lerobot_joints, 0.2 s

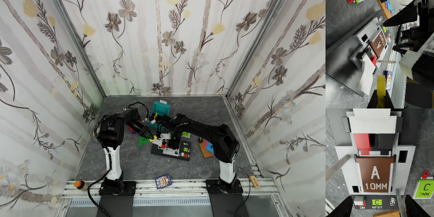R joints 48 112 90 -69 0 -30, 242 -33 93, -3 -3 -100, 98 -21 -2, 76. L joints -9 120 82 -83 58 50, 270 116 113, -43 -78 -46, -42 -27 86, 10. Camera -130 52 908, 63 -1 -78, -2 -100 0
{"right_j1.pos": 48.5, "right_j2.pos": 112.4, "right_j3.pos": 89.7, "right_j4.pos": -68.8, "right_j5.pos": 0.2, "right_j6.pos": -29.7, "right_grip.pos": 79, "left_j1.pos": -9.5, "left_j2.pos": 120.5, "left_j3.pos": 81.9, "left_j4.pos": -82.9, "left_j5.pos": 58.3, "left_j6.pos": 50.0, "left_grip.pos": 10}

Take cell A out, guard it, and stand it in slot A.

{"right_j1.pos": 49.8, "right_j2.pos": 112.6, "right_j3.pos": 91.4, "right_j4.pos": -68.1, "right_j5.pos": 0.2, "right_j6.pos": -28.4, "right_grip.pos": 80, "left_j1.pos": -9.5, "left_j2.pos": 120.5, "left_j3.pos": 81.9, "left_j4.pos": -82.9, "left_j5.pos": 58.3, "left_j6.pos": 50.0, "left_grip.pos": 3}
